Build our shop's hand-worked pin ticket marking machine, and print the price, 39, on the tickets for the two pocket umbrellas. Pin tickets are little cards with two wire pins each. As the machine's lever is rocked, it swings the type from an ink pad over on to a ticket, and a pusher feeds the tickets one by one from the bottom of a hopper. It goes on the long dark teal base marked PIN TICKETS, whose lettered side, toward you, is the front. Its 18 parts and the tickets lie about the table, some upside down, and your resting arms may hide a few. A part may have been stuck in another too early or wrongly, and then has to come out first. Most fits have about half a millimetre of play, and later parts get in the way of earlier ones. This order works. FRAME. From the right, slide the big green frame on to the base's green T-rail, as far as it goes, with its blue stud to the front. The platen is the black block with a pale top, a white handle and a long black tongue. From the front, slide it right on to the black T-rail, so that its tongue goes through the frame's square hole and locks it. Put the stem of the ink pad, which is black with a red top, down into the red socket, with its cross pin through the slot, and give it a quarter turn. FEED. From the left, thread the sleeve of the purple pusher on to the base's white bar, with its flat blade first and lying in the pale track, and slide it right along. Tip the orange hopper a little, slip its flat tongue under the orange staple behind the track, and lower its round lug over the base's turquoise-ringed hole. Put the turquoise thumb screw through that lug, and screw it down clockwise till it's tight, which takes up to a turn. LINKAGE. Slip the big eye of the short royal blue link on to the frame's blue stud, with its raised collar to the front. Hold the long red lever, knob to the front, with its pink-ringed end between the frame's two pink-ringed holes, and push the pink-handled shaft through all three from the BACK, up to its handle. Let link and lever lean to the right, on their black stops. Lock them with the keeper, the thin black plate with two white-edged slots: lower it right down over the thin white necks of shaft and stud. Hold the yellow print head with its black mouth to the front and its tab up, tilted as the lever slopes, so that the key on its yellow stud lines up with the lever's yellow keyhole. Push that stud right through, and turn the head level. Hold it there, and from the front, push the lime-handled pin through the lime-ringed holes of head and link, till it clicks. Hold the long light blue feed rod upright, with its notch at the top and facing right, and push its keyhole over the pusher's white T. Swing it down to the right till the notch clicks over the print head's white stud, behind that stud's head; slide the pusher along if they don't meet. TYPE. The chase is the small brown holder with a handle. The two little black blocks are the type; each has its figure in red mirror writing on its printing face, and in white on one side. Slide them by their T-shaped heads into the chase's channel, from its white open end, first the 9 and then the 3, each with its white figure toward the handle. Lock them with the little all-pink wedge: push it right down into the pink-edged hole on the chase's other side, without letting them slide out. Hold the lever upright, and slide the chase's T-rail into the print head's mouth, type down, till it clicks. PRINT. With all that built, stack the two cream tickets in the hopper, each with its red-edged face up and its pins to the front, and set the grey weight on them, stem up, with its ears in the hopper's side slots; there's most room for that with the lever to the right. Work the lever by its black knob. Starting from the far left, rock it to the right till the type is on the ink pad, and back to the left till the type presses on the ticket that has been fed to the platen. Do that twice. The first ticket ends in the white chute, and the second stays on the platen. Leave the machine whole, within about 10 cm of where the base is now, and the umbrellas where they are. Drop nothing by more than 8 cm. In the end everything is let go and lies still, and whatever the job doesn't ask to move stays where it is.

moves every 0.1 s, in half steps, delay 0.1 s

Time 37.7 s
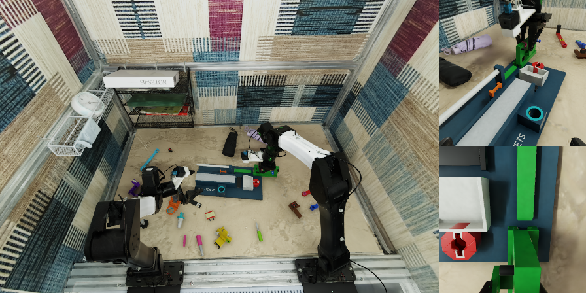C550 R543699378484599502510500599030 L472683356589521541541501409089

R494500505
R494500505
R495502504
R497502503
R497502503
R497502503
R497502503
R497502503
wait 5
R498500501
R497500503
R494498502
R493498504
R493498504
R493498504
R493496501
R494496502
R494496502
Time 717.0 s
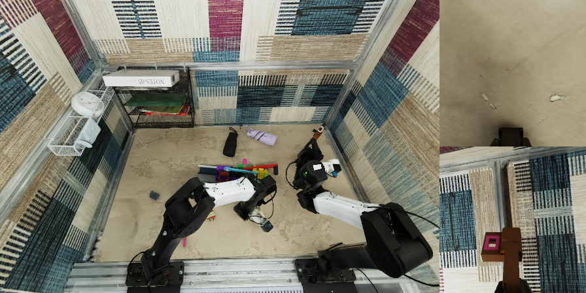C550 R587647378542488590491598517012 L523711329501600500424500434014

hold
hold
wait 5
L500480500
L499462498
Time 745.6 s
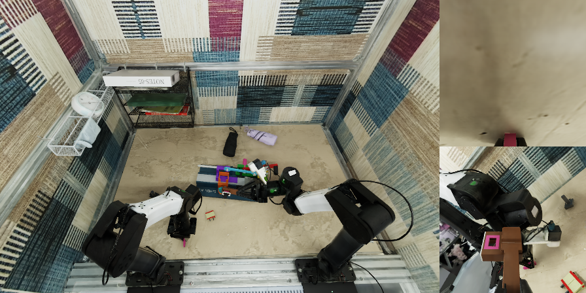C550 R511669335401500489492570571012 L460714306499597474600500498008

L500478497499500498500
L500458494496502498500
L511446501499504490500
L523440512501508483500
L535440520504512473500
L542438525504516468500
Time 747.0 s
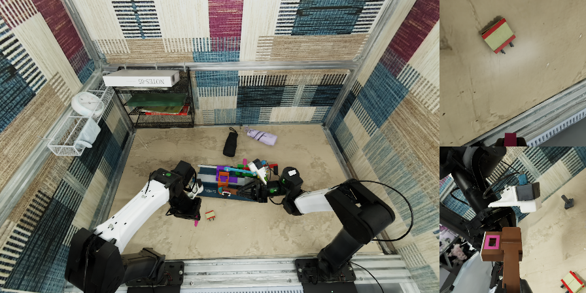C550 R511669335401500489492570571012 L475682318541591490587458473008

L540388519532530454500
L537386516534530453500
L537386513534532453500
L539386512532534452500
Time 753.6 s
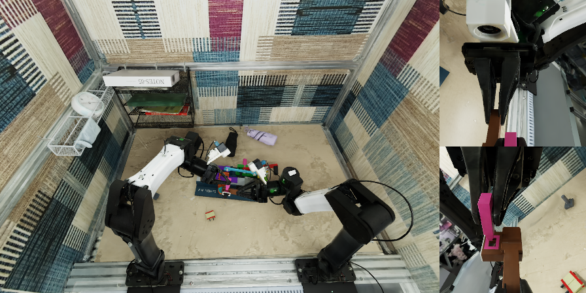C550 R511669335401500489492570571012 L504658339588538470508428431008

hold
hold
hold
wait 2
L500502497
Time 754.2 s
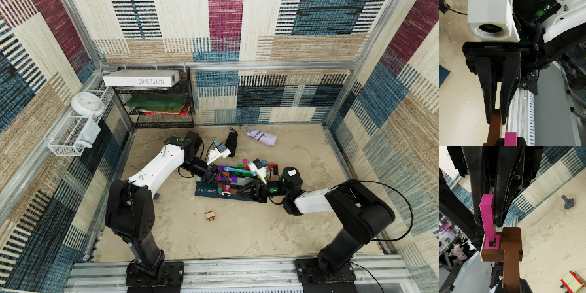C550 R511669335401500489492570571012 L504658339588538470508428431008

L500504497
L499504496
L498504494
L498502491
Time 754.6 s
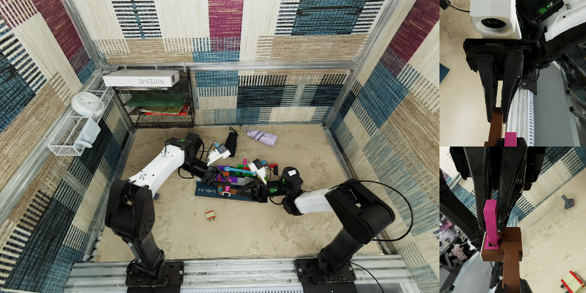C550 R511669335401500489493571570012 L504660339588538470508427432008

L497502490500500500500
R500494503 L497500490
R500492503 L496496493
R500492503 L496496493
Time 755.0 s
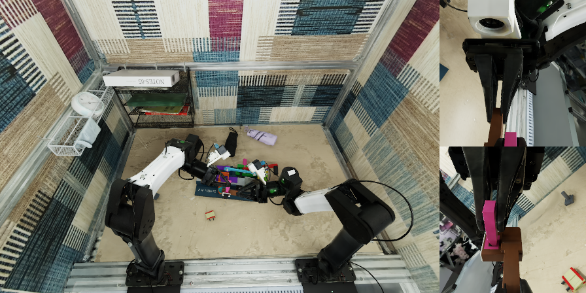C550 R511670335401501489493572569012 L504661338588537470508426433008

R498492501 L496494495
R498492501 L496494495
R500494503 L496496495
L496498495
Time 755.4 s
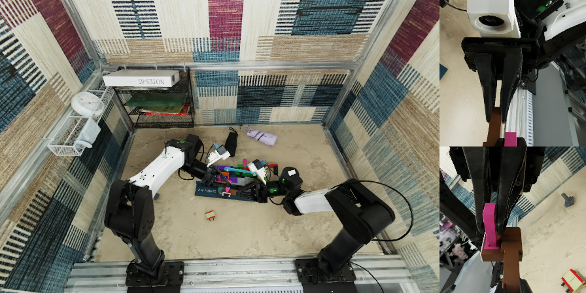C550 R511669335401500489492571570012 L504660338588537470508427432008

hold
hold
hold
hold
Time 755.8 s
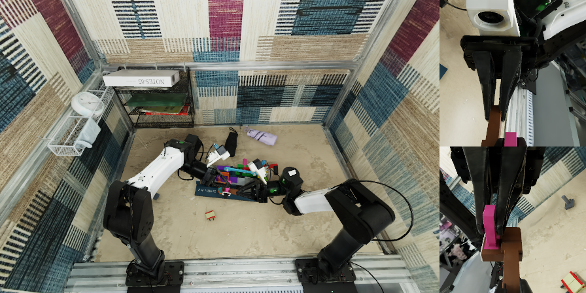C550 R511669335401500489492570571012 L504660338588537470508427432008

R500502500499498498490 L498506494498500501490
L497508490
L497510490498498501494
R501498504500502500490 L499504496
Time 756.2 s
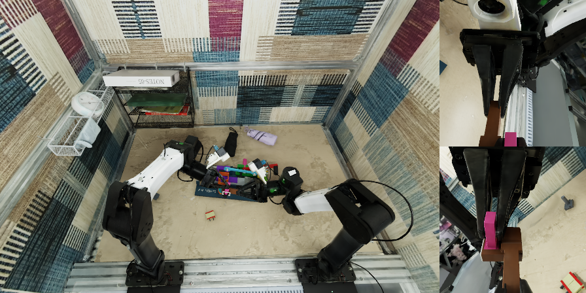C550 R511669335401500488492571570012 L503661336587538470509427432008

R503494510503506503490 L500504497498498501494
R504490515504510505490 L500506497495498504494
R503490516504510505490 L500506497495498504494
R504490515504510505490 L500506497495498504494
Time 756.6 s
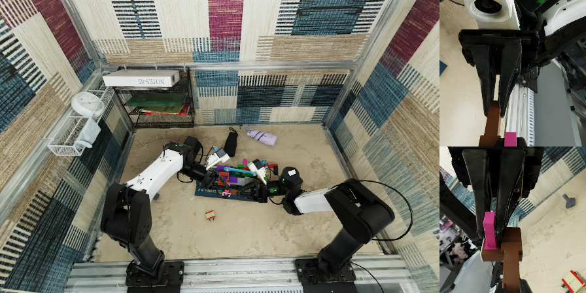C550 R511669334401500488492570571011 L503661336588538471509428431008

R504490515503510503490 L500506497494500502494
R504490515503508503490 L500508497494500502494
R504492515503510503490 L500508497493500504494
R504492515503510503490 L500508497494500502494
R504492515503508503490 L500506497494500502494
R504492515503508503490 L500506497494500502494
R503492513503508503490 L500506497494500502494
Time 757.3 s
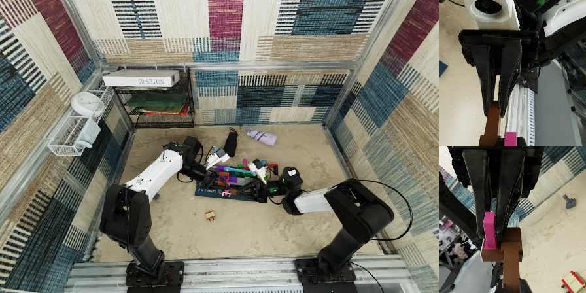C550 R511669335401500488491570571011 L503661336588538471509428431008

R503492513503508503490 L499506496494500502494
R503492513503508503490 L499508496494500502494
R502494512504508502490 L497508497495500504494
R502494512504508502490 L497510497495500504494
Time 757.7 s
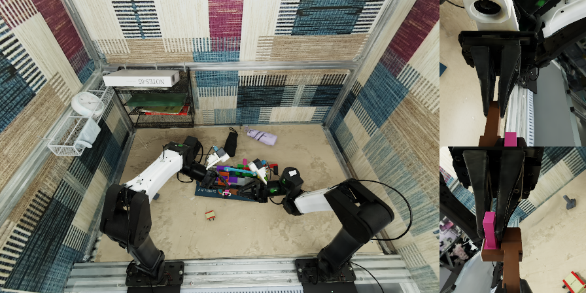C550 R511668335401499488491571570011 L503660336588537471508428432008

R502494512504506502490 L497510497494500505494
R502494512504506502490 L497508497495500504494
R502492512504506502490 L497506497
R501494510504506502490 L496506495
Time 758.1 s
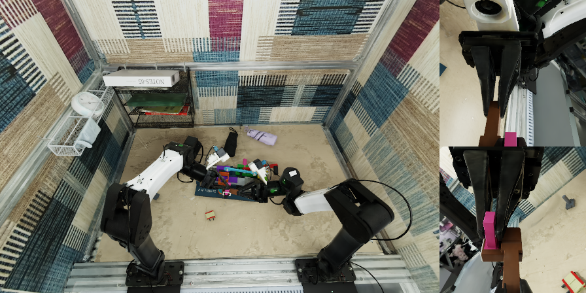C550 R511669335401499489492571570012 L504661336588537471508427432008

R501494510504506502490 L496506495495500504494
R501494510504506502490 L498506494495500504494
R499494508 L498506494495500504494
R499494508 L496506493494500505494
R498494507 L496508493494500505494
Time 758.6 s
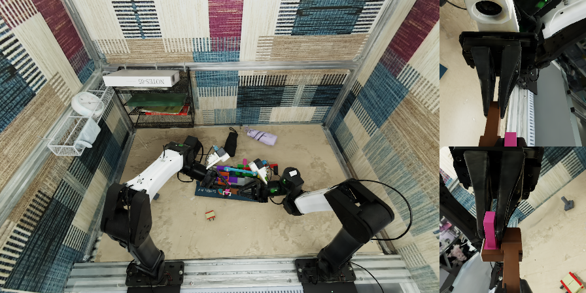C550 R512669335401499490492570571012 L504661337588537471508428431008

R500494506 L496508493494500505494
R500494506 L495508491494500505494
R500496506 L495508491494500505494
R498496504 L497508490494500505494
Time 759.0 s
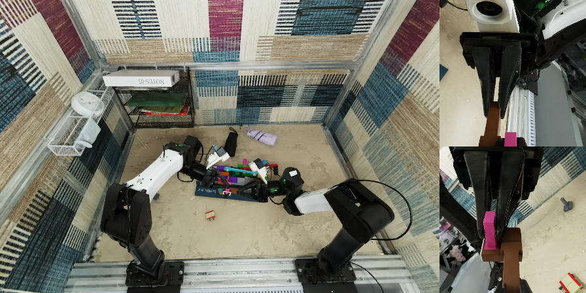C550 R512668335400499490492570571012 L504660337588537472508428431008

R498496504 L497508490492500506494
R500496503 L497506490492500506494
R500496503 L495506488492500506494
R500496503 L495506488492500506494
R500496503 L495508488491500505494
R500496503 L495508488491500505494
R500496503 L495508488491500505494
R500496503 L495508488492500506494
R500496503 L495508488492500506494
R498496501500500500490 L496504493495500504494
R499498498499498498490 L500500497497500503494
R497498497 L501496502500500500494
R497500497 L501496504
R497500490496494498490 L501498502499500498515
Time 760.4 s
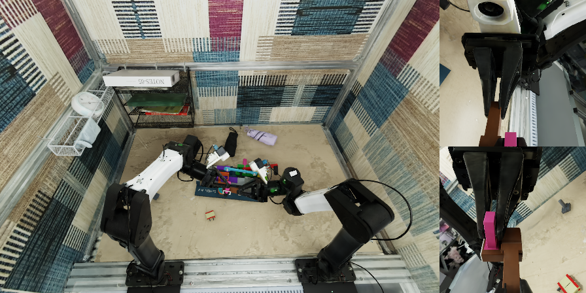C550 R512668336400499492494569572012 L504660338588538472508429430008

R494502484496492498490 L500498500497500500515
R494500481496490498490 L500498497497500500513
R494500471497484497490
R494500471497484497490
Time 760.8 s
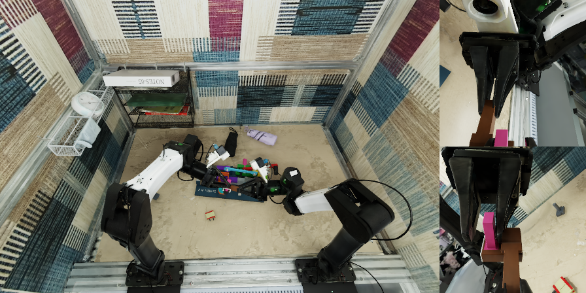C550 R512669338400499496496569572012 L504660338589537472508429430022

R494500471497484497490
R493500470496482498490
R493500470496482498490
R494500471496484498490
